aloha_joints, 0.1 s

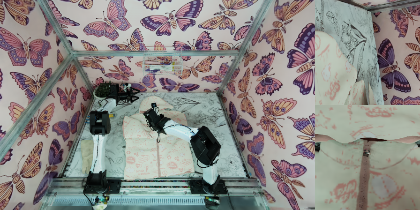R joints 47 112 81 -19 32 24, 403 -4 125, 75 4 -66, 15 -98 11, 36. L joints -1 150 125 -6 70 -48, 607 142 135, 29 -94 -18, -15 -23 96, 92. Camera -106 -17 909, 62 1 -79, 0 -100 0
[-0.010, 2.614, 2.176, -0.103, 1.217, -0.845, 0.97, 0.829, 1.949, 1.406, -0.340, 0.554, 0.415, 0.38]

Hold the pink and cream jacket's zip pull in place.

[-0.006, 2.625, 2.168, -0.105, 1.226, -0.847, 0.98, 0.750, 2.174, 1.664, -0.432, 0.448, 0.509, 0.35]
